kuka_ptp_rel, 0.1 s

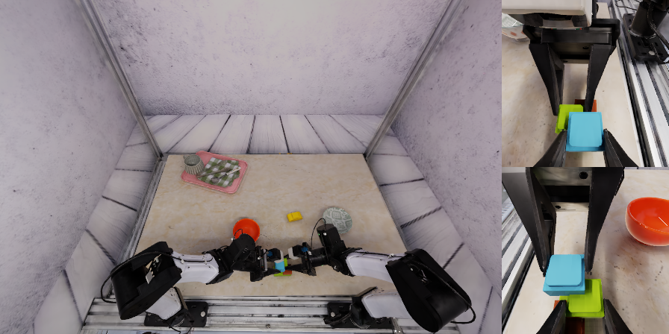R joints 25 80 15 11 -57 -49, 156 -79 57, -3 89 -46, 100 4 0, 30. L joints -55 87 24 28 26 16, 138 -31 77, 5 -86 -51, -100 -5 0, 31. Camera -95 51 895, 65 1 -76, 1 -100 0

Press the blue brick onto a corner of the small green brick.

R: GRIP(0.0)
L: PTP_REL {A1 0.58, A2 1.52, A3 -1.74, A4 4.81, A5 0.95, A6 -0.59}
L: GRIP(0.0)
